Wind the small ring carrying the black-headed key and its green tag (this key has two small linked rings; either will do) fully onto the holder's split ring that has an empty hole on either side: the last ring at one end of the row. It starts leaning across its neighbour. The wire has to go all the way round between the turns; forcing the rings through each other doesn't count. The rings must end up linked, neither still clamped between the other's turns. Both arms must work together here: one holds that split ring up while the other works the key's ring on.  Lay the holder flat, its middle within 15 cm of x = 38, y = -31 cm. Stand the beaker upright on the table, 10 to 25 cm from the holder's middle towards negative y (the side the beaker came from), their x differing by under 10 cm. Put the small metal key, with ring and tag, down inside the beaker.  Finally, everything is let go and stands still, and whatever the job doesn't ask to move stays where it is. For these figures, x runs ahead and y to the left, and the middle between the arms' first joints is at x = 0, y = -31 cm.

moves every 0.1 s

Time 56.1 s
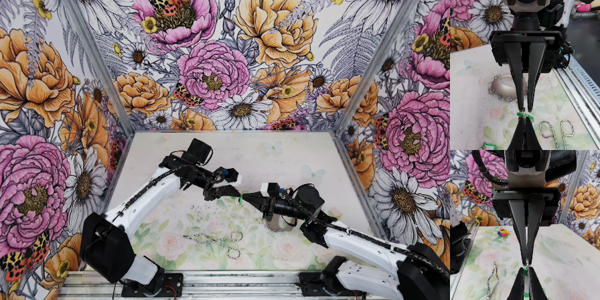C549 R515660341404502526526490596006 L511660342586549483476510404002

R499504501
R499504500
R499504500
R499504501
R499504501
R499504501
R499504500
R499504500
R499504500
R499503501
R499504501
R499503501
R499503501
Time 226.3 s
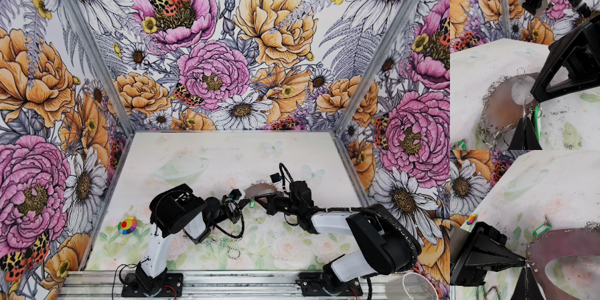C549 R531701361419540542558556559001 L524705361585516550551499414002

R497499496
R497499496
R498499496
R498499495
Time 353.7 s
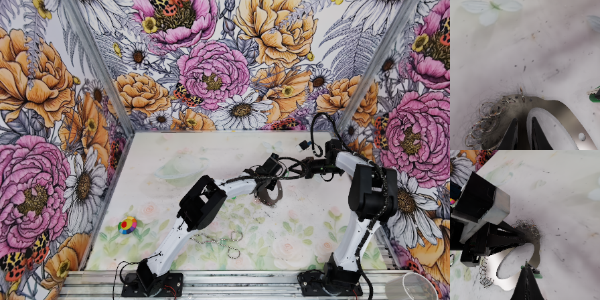C549 R571698395419552526552545573001 L551715396535573559586500449015

R502499501 L498495508502498500500
R502499502 L498495508502498500500
R502500501 L498495508502498500500
R502500501 L498495508502498500500
R502500502 L498495508502497500500
R502500501 L498495508
R503499501 L499496506
R503500502 L499498504
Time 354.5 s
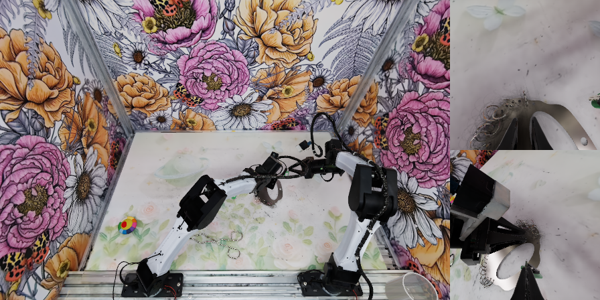C549 R571698395419552526552545573001 L551714398535572560587500450015

R502499502 L499499503
R502499501 L499499502
R502499501 L499499502
R502500501 L499499502
R502500501 L499499502
R502499501 L499499502
R502500501 L499499502
R502499501 L499499502
R502499501 L499499502
R502499501 L499499502
R502499501
R502500501
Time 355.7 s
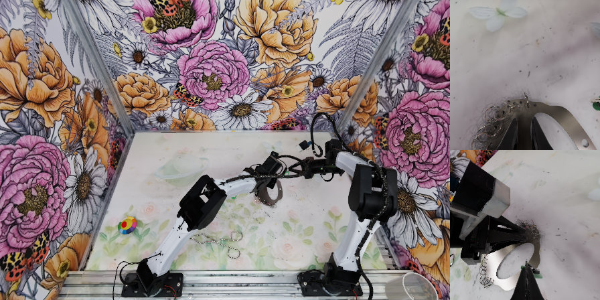C549 R571698395419552526552545573001 L551714398534572561587501451015

R502499501
R502499501
R501499502
R501499502
R501498502
R502499502
R502499502
R502499502
R501499501
hold
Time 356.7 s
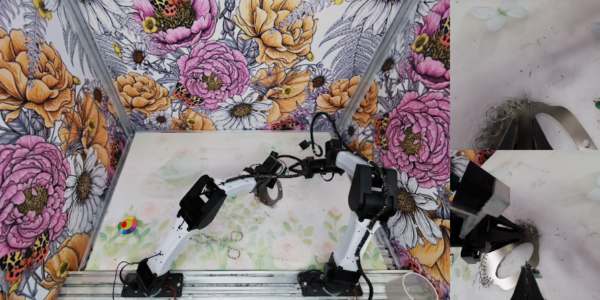C549 R571698395419553526553544573001 L550714398534572561587501451016

hold
hold
L502500501501499499494
L503501502502497499494
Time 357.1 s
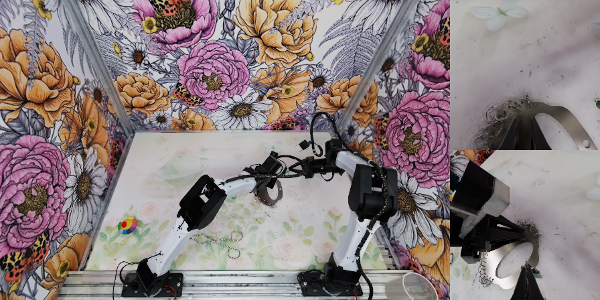C549 R571697395419553526553544573001 L550714398533572561587501451012

L505502503503495498500
L506501503504495498500
L508500503505495497500
L509498504506494497500
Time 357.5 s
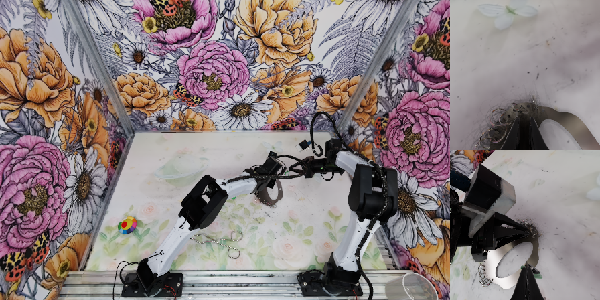C549 R571697395420553526553544573001 L549716400530570565590502457010

L511497503506494496500
L511496502506494496500
L509496501505496497500
L507495501504498497500
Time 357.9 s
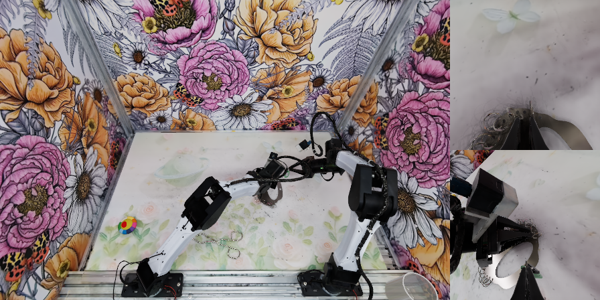C549 R571697395420553526553544573001 L551716401527567569592502461010

L505495501503499498500
L505495500
L505496499
L505496499
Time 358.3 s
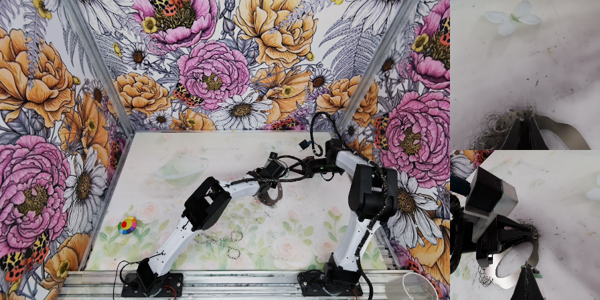C549 R571697395420553526553544573001 L551716402527566570593502462010

L505497498
L505497498
L505497499
L504498498
L504498498
L504498498
L504499498
L504498498
L504498498
L504499498
L504499498
L504498498
L504499498
L504498498
L504498498
L504498498
L504499498
L504499498
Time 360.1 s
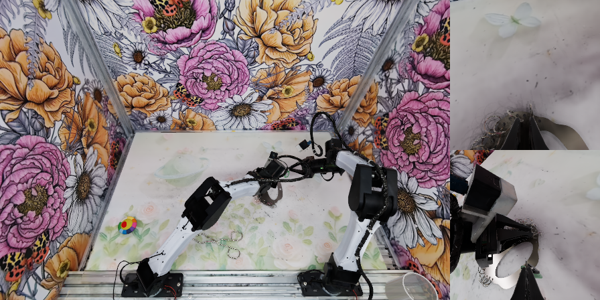C549 R571698395420553526553544573001 L552716402527566570593501462010

L504499498
L503499498
L502499499
L502499499
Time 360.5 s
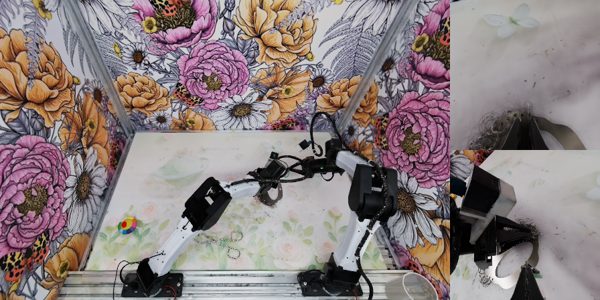C549 R571698395420553526553544573001 L552715401528565570593501462010

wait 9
L501501499
L503501499
L504502500
L504503501
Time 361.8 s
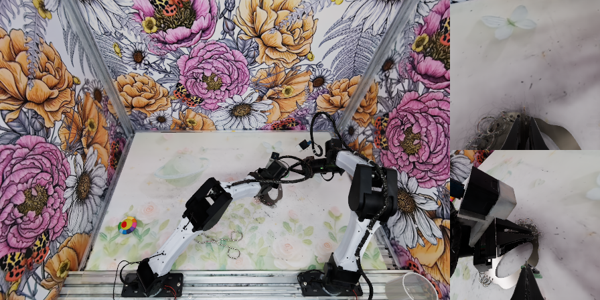C549 R571698395420553526553544573001 L554715401528565571592501462010

L502504502
L500504503
L500503502
L499502501
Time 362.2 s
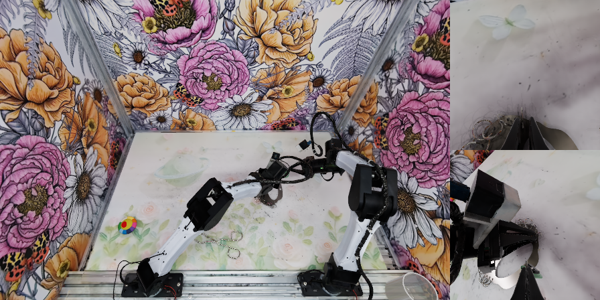C549 R571698395420553526553544573001 L554716402529565571592501462010

hold
hold
hold
hold
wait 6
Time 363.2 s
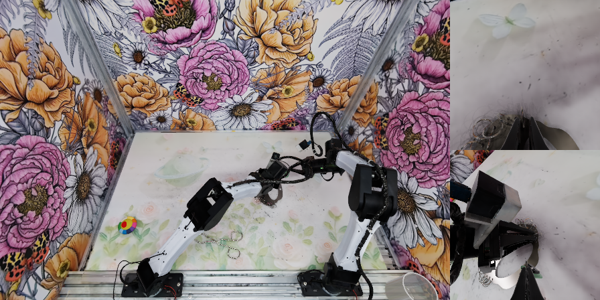C549 R571698395420553526553544573001 L554716401528565570592501462010

hold
L501500500500500500490
L501500500500500500490
hold
